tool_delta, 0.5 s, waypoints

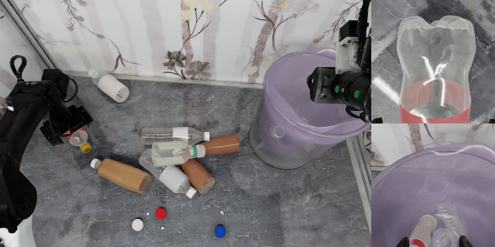R 298 418 341, 2 69 72, 100 0 -3, 43. L -372 695 357, -9 99 7, 75 2 67, 86. Camera 751, -1 87 49, 100 1 0

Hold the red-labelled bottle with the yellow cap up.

R499500501500500500501 L513501524498502501501
